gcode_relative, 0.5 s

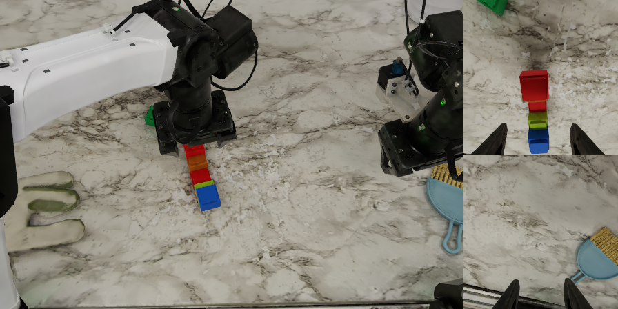R 216 -253 127, 15 4 -99, 28 -96 0, 48. L 266 45 100, 7 -1 -100, 21 -98 3, 61. Camera -115 1 697, 52 -1 -86, -2 -100 0

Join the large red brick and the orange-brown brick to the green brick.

T1 G91 G1 X0.0 Y0.0 Z0.0 A0.0 B0.0 C0.0 S47.5
T2 G91 G1 X-3.6 Y-3.0 Z-4.3 A-0.4 B1.0 C1.0 S62.2
